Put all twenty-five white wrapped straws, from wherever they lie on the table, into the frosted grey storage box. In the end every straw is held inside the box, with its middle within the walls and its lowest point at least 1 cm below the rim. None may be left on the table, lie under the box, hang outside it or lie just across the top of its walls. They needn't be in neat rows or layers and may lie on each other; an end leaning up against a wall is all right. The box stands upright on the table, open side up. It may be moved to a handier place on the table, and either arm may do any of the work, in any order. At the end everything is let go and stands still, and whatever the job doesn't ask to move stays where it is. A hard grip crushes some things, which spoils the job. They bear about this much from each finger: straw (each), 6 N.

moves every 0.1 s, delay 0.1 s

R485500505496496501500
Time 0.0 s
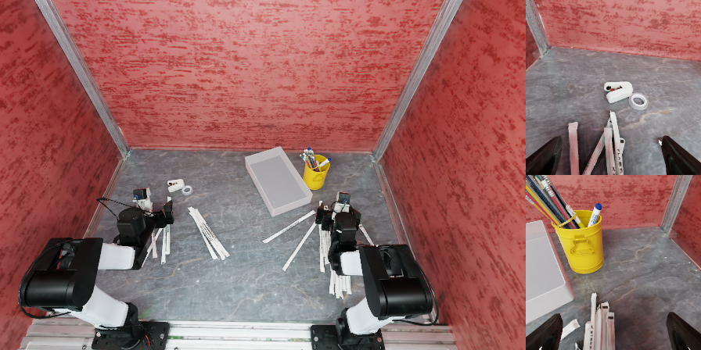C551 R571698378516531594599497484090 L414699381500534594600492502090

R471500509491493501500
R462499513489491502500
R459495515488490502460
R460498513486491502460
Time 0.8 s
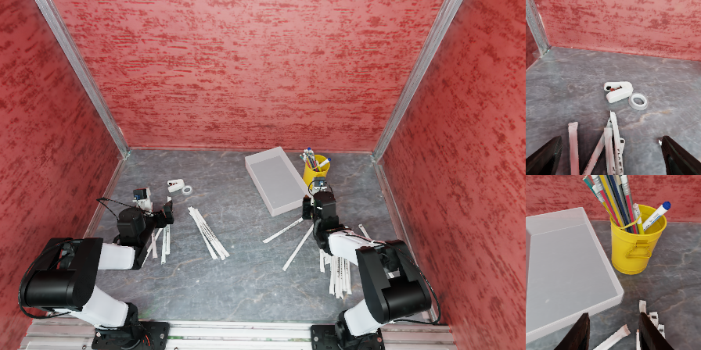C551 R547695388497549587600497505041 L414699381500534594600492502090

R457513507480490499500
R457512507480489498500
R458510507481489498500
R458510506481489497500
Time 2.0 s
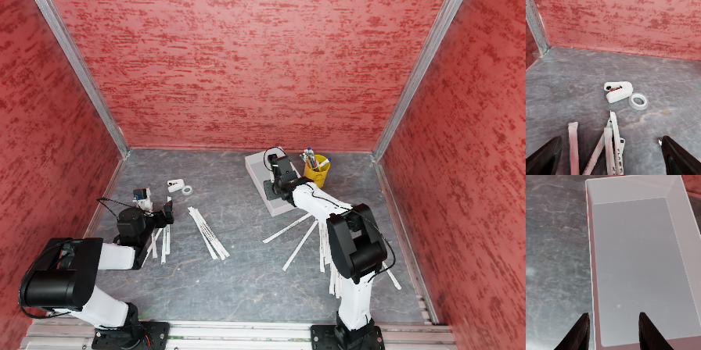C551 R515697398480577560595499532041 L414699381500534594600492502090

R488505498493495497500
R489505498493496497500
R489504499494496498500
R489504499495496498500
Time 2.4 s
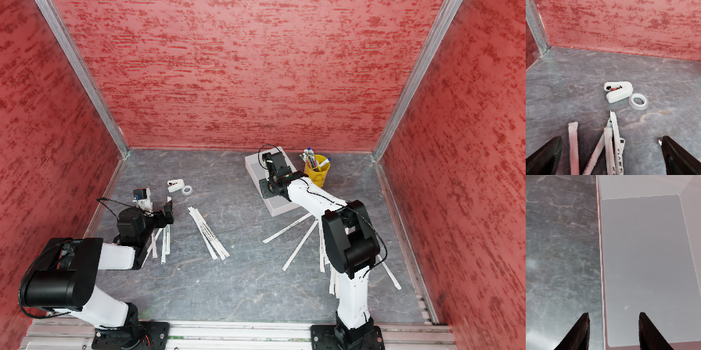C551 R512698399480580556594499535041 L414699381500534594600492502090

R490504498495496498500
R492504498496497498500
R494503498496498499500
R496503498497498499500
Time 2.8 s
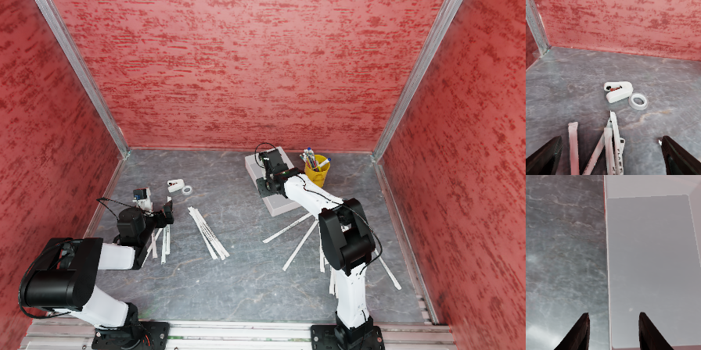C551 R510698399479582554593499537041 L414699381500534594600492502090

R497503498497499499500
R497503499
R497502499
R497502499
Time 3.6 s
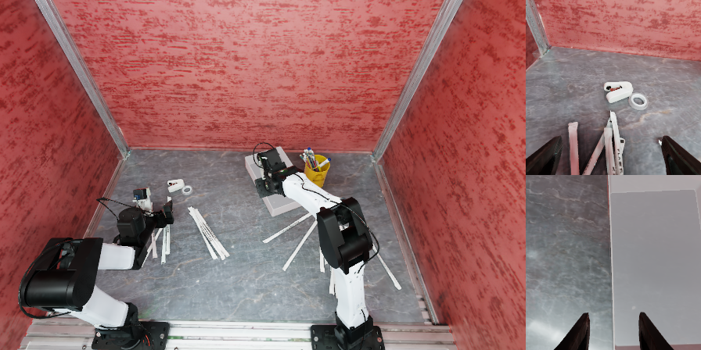C551 R509699398479584551593500538041 L414699381500534594600492502090

hold
R499515501
R499530501
R499534500
R499540499500501500500
R498537500
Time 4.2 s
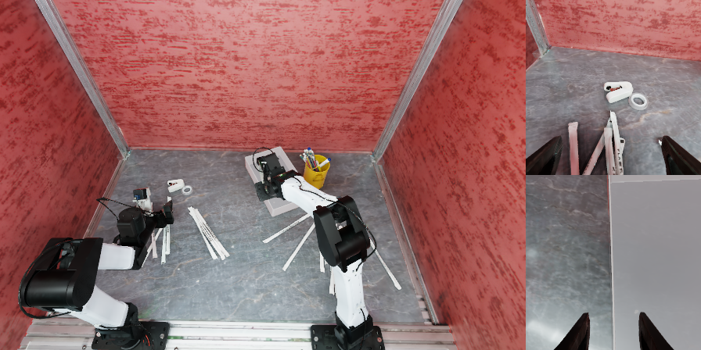C551 R509707398480585549592499538041 L414699381500534594600492502090

R498523502503502501495
R499513503503502501495
R500504503503502501492
R501501503502502501492
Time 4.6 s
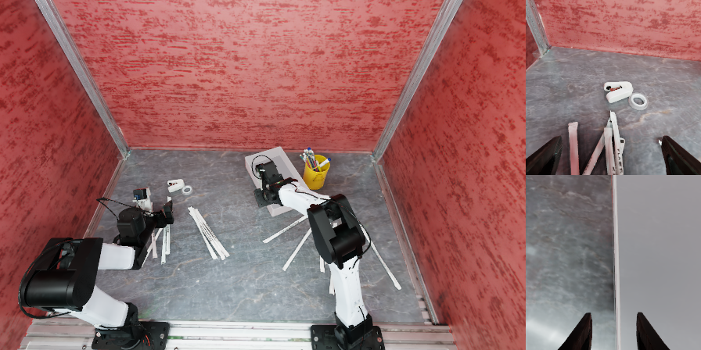C551 R508713398479584550592500539035 L414699381500534594600492502090

R502503501501502501492
R503503500500502500492
R503504499500502500492
R503504499500502500492
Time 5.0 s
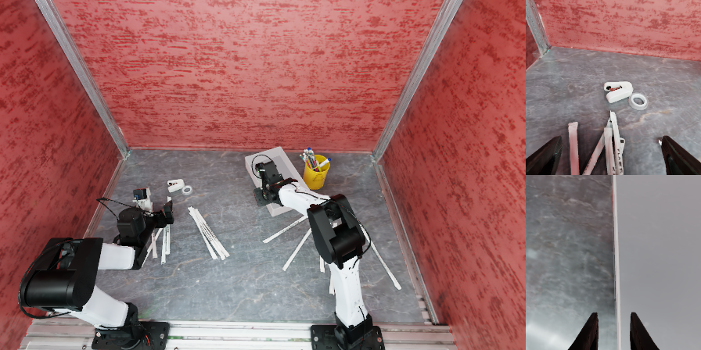C551 R507713399479583551592500538023 L414699381500534594600492502090

R503503499500501500492
R502500500500501500492
R501498501501500500492
R501498501501500500494
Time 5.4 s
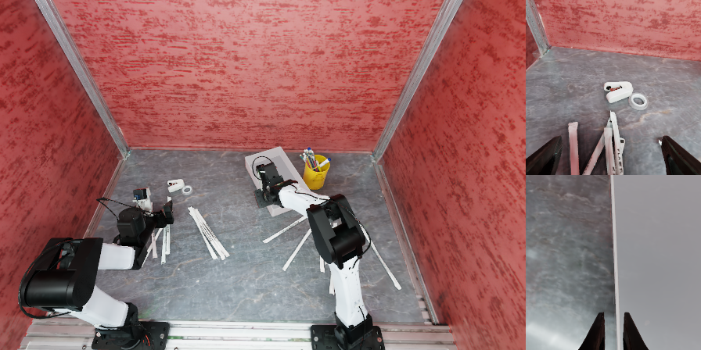C551 R508714398479583551593500537011 L414699381500534594600492502090

R501498501501500500495
R501498500500500500495
R500498500500500500495
R500498499
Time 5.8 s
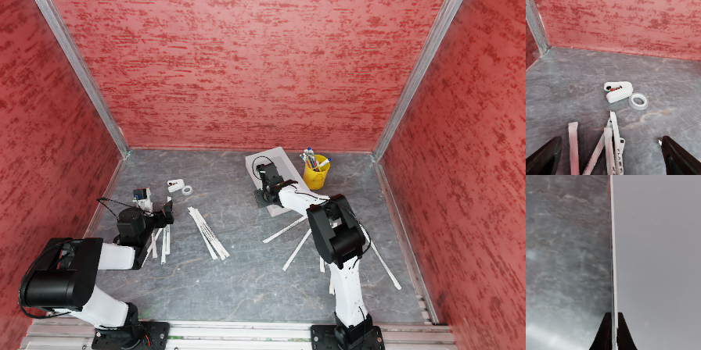C551 R508714398479583552593500537003 L414699381500534594600492502090

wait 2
R492498498500501500506
R485498497500503500500
R475498495500506500500
R466498493500507500500
R460498493500509500500
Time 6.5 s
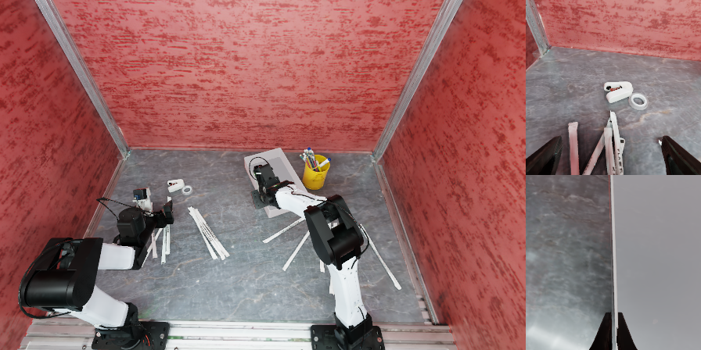C551 R502714396481583552594500534003 L414699381500534594600492502090

R460498494501510500500
R462498494501512499500
R464498493501513499500
R465497492501514499500
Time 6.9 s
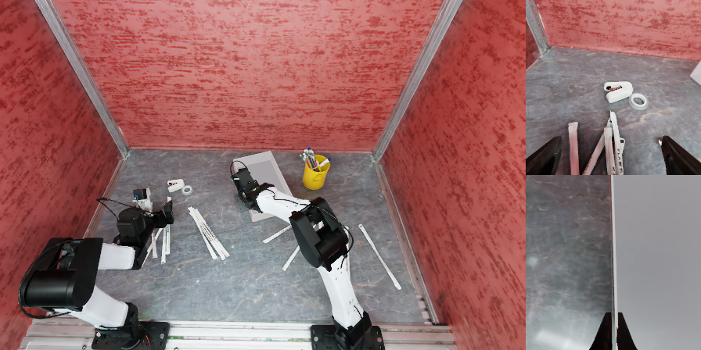C551 R488714392484584553596500528003 L414699381500534594600492502090

R467498490501514499500
R471497490501514499500
R475498490502513498500
R483498493502512498500
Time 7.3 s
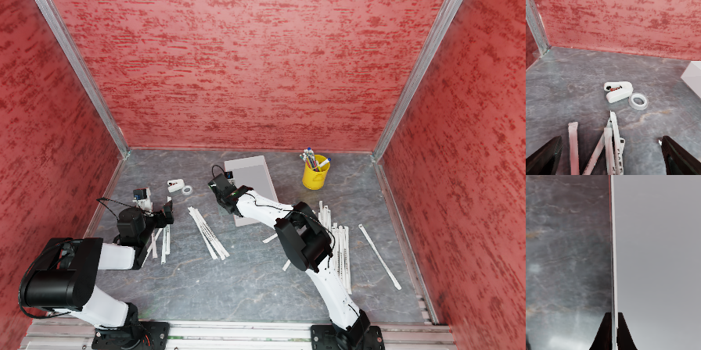C551 R475714388489584554598501519003 L414699381500534594600492502090

R488498495502511498500
R496498500502508498500
R501498504502506498500
R504498505502505497528
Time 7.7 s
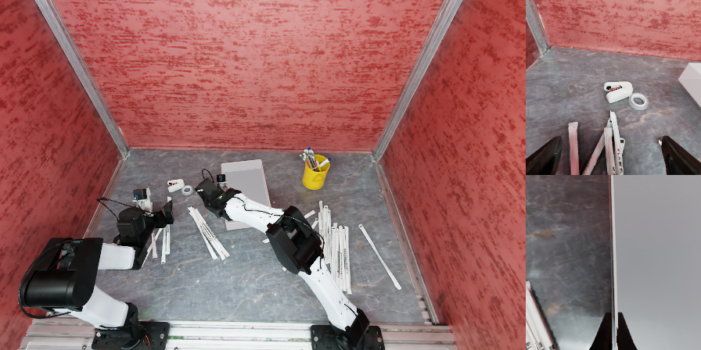C551 R471714385492584554599501513003 L414699381500534594600492502090

R503498505502504498528
R502499505502503498517
R503503503501502498500
R502503502
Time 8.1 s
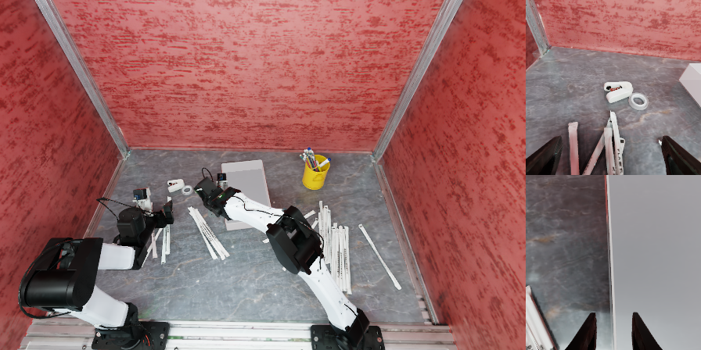C551 R472712386494583556599500510029 L414699381500534594600492502090

R502503501
R501490501
R500476501
R499459500
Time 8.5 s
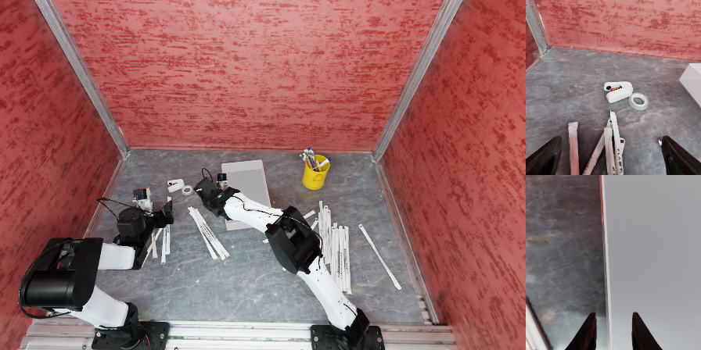C551 R472711387496583556600498510029 L414699381500534594600492502090

R500449499
R503462497
R505479495
R507495493497499497500
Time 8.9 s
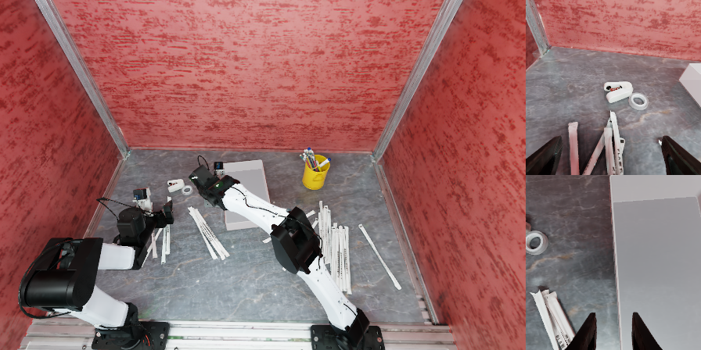C551 R470699388495582557600500509029 L414699381500534594600492502090

R505497494498499498500
R503495496
R500494498
R500494498
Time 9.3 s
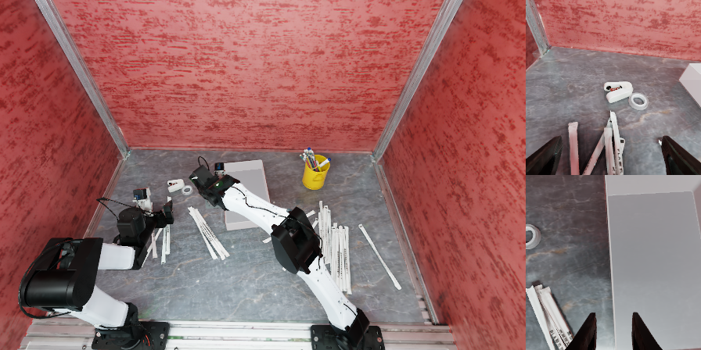C551 R472700387497583556600498510029 L414699381500534594600492503090

R500494498
R500494499
R501494499
R501494499
R500495499
R499496499
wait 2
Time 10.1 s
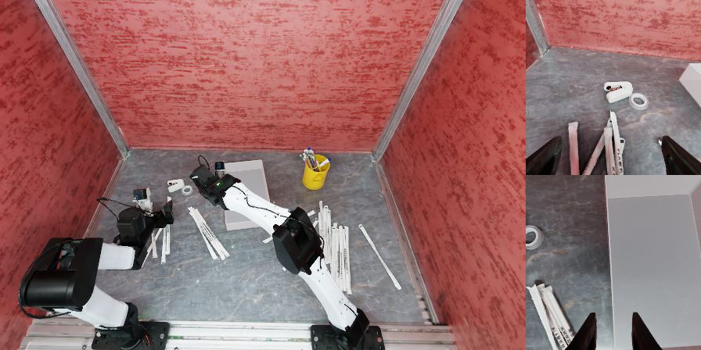C551 R472698387496583556599498510029 L414699381500534594600492502090

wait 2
R502501500499501500500
R512501500498505501500
R526502498497511501500
R542503495496517501500
R558501495496524502500
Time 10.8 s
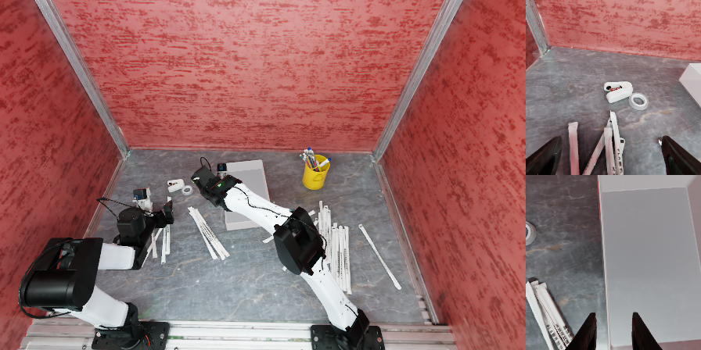C551 R477700384500585553600498505029 L414699381500534594600492503090

R570501493497530503500
R578502489497534502500
R582503484498537502500
R583505479499538501500
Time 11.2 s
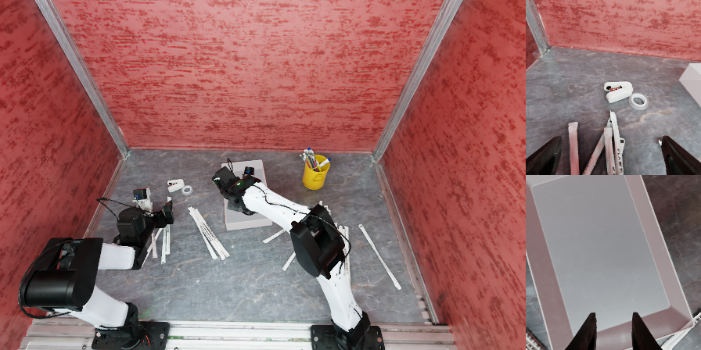C551 R500700380512587547597499476029 L414699381500534594600492503090

R582508473500538500500
R577508470501536499500
R570508470502533498500
R560508472502529497500
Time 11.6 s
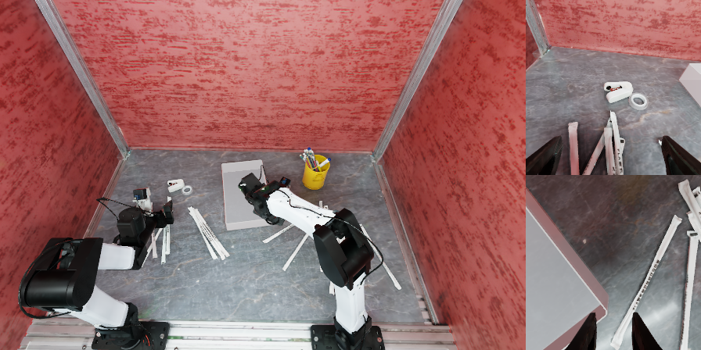C551 R523702369526588539583499445029 L414699381500534594600492503090

R549506477502524497500
R534505485502518497500
R522503492501511496500
R513502497501507496500
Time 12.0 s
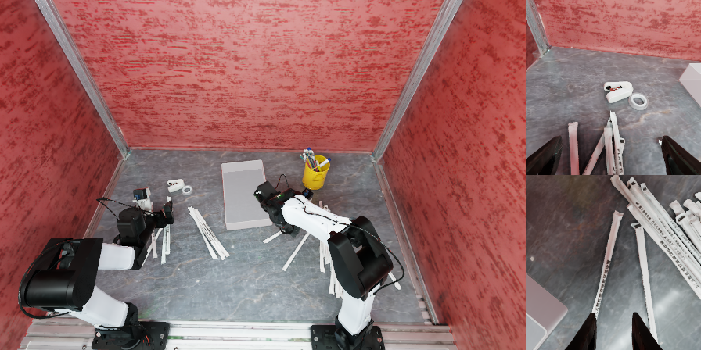C551 R533703363532588535572501431029 L414699381500534594600492503090

R511502499500505496500
R510502499500504495500
R510502499499503495500
R510502499499503495500
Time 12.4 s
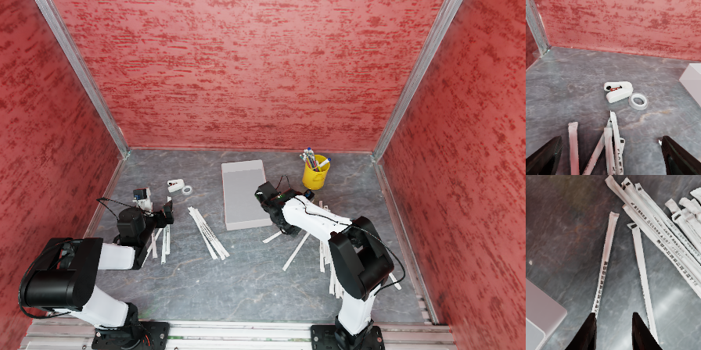C551 R534703363533588535571501430029 L414699381500534594600492503090

R509502499499502496500
R507502499499502497500
R504503499
R501503499
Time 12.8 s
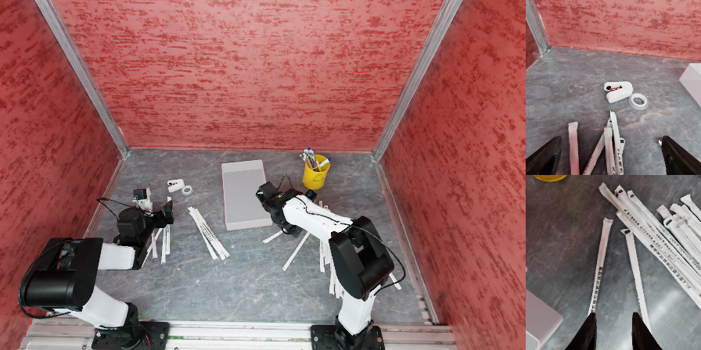C551 R536703363536587534569500428029 L414699381500534594600492503090

R500503499
R499503500
R499503500
R499502500
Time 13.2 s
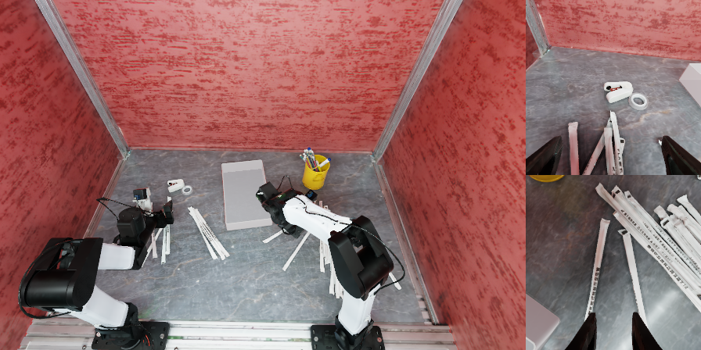C551 R536704363537587533569498428029 L414699381500534594600492503090

hold
hold
hold
R504513505500500500540
R508526509500500500540
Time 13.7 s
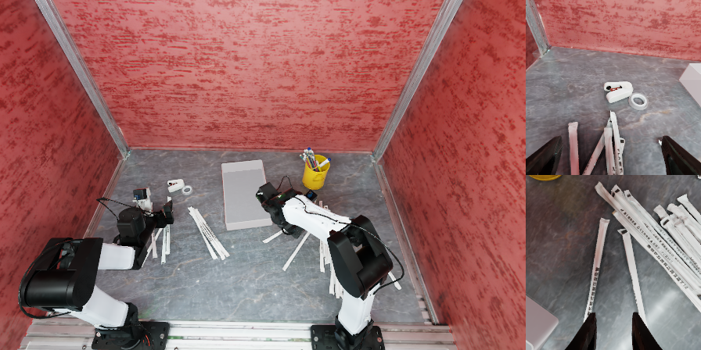C551 R536704363537587533569498428047 L414699381500534594600492503090

R512536512500499500540
R509532511500499500521
R502526511502498502512
R497520510503497503500
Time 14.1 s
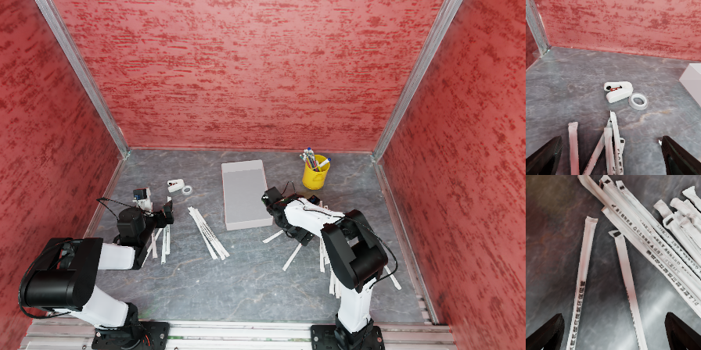C551 R541714364539587530568495426088 L414699381500534594600492503090

R497519507503497502500
R497518506502498502500
R497515505
R498512505
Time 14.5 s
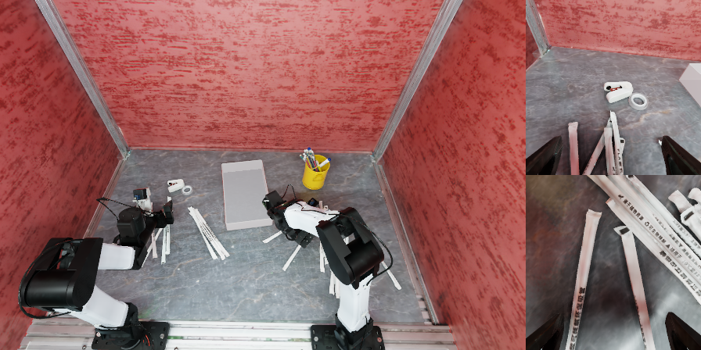C551 R541720365538587532569497427088 L414699381500534594600492503090

R499511504
R499511503
R499512502
R499511501
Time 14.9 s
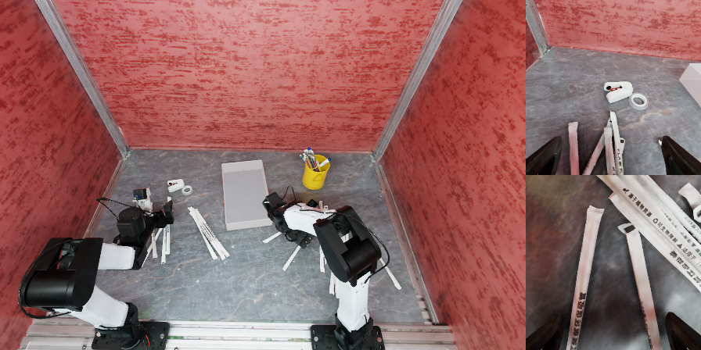C551 R541722366537586534568499427088 L414699381500534594600492503090

R500510499
R500510498
R499510498
R499510498
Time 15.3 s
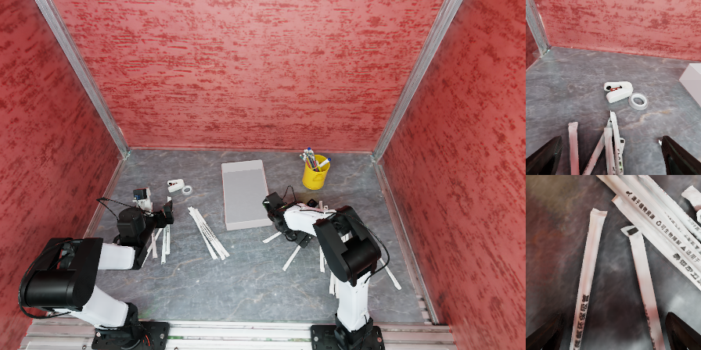C551 R541722367538586535569499427088 L414699381500534594600492503090

R499510498
R499510497
R499510497
R499510496497500501500
R499510495497500502500
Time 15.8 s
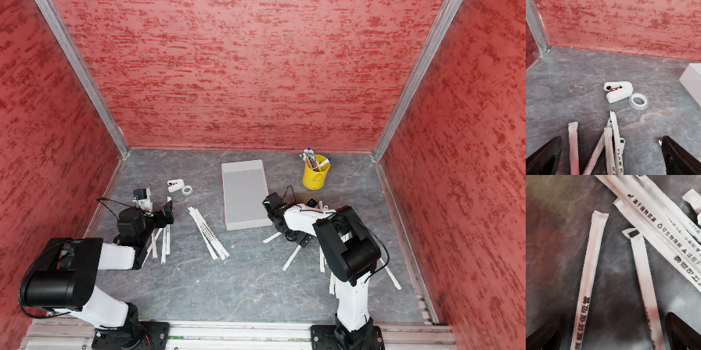C551 R541722367538585536569499428088 L414699381500534594600492503090

R499510495497500502500
R499510495497500502500
R499510495496500502500
R499510495496500502500
R499506495496500502500
R499503495496500502500
R498503496497500502495
R498503496497500502495
R498503496497500502495
R498503496497500502495
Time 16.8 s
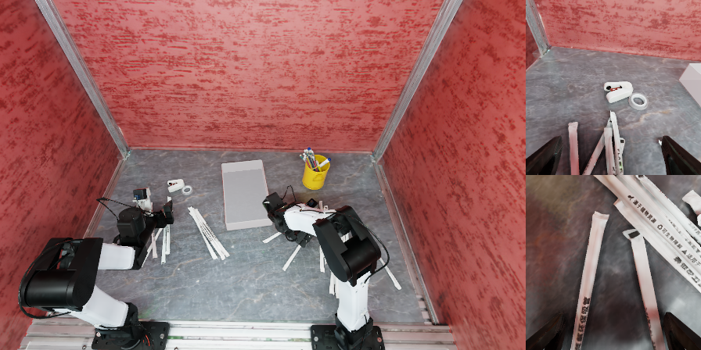C551 R541722367538585536569499428084 L414699381500534594600492503090

R498503496497500502495
R498503496497500502495
R498503495497500502495
R498503495497500502495
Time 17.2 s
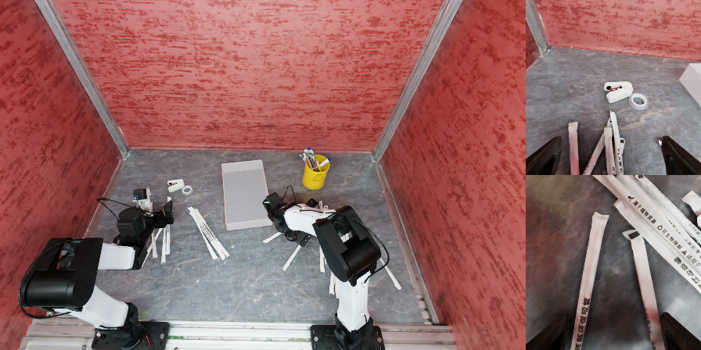C551 R541722368539585536569499428078 L414699381500534594600492503090

R498503495497500502495
R498503495497500502495
R498503496497500502495
R498503496497500502495
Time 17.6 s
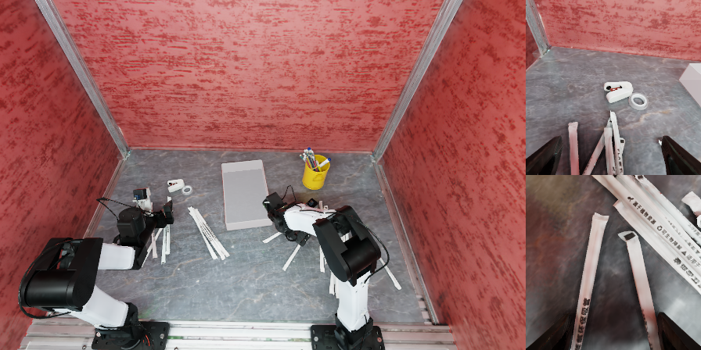C551 R541722368539585536569499428072 L414699381500534594600492503090

R498503496497500502495
R498503496497500502495
R498503496497500502495
R498503496497500502495
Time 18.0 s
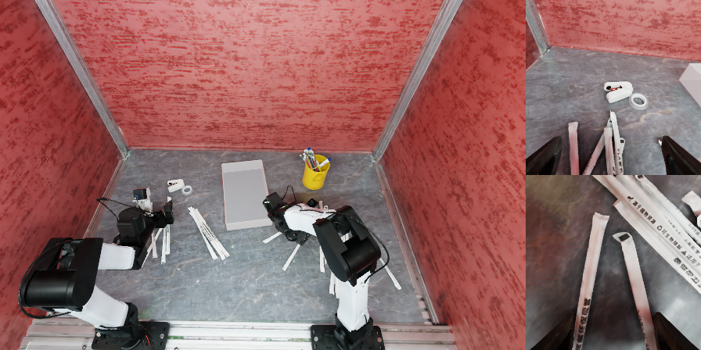C551 R541722368539585536569499428066 L414699381500534594600492503090

R498503496498500501495
R498503496498500501495
R498503496498500501495
R498503496498500501495
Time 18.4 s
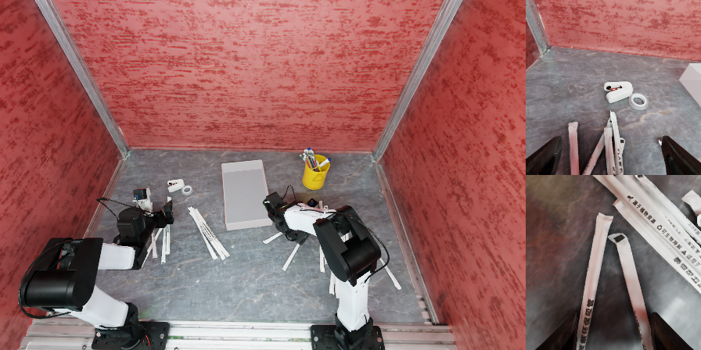C551 R541722367538585535569499428060 L414699381500534594600492503090

R498503496498500501495
R499503496498500501495
R498503496498500501495
R498503497498499501495
